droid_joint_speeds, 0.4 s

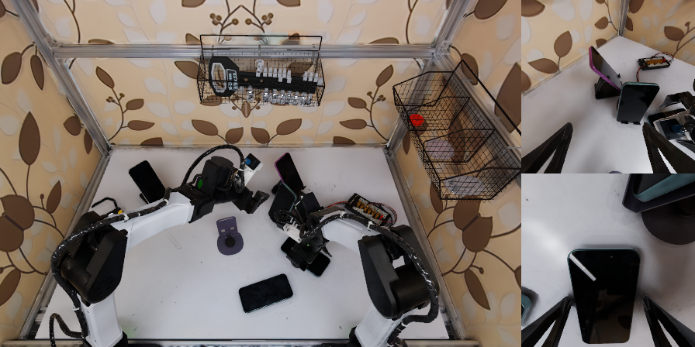R joints 20 98 53 -37 -2 -30, 284 -188 15, 13 11 -99, 77 -63 3, 92. L joints -36 108 77 -4 12 7, 420 -39 164, 53 -64 -55, -77 -64 1, 89. Camera -113 -57 884, 63 0 -78, 0 -100 0

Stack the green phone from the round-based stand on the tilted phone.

[0.00, -0.01, 0.00, -0.03, 0.00, 0.00, 0.37, 0.00, 0.00, -0.01, 0.01, 0.00, -0.01, 0.05]
